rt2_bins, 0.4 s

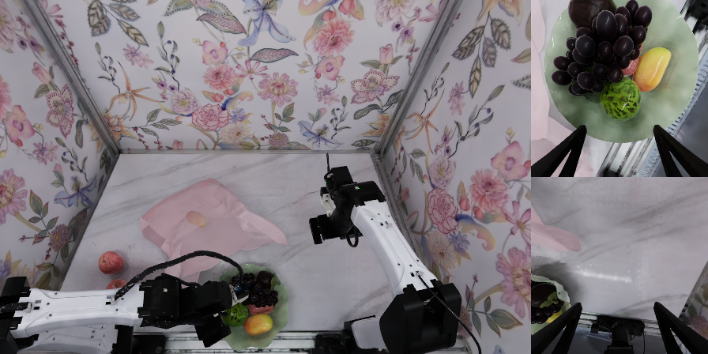R 254 -254 171, 15 2 -99, 18 -98 1, 92. L 69 49 94, 17 -33 -93, -89 -45 -1, 87. Camera -127 -62 884, 64 -1 -77, 0 -100 1

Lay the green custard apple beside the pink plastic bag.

0 128 128 128 128 128 128 6 132 119 109 128 127 133 17
